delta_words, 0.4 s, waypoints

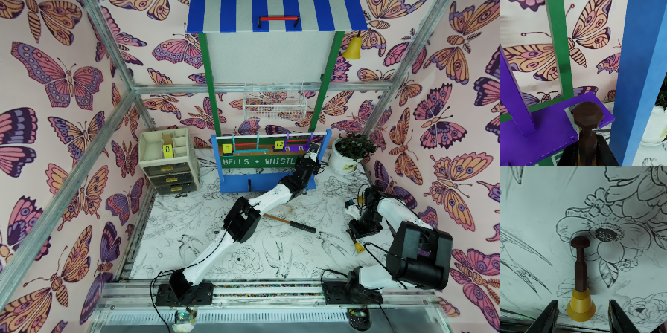R 441 842 316, 3 99 -10, 96 0 26, 42. L 279 702 642, 42 8 90, 90 3 -43, 13. Camera 903, -1 78 63, 100 1 0

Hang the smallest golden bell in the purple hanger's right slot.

R away 1 tipnear 1 open 1 L left 2 down 2 away 2 tipaway 1 ccw 1 close 6
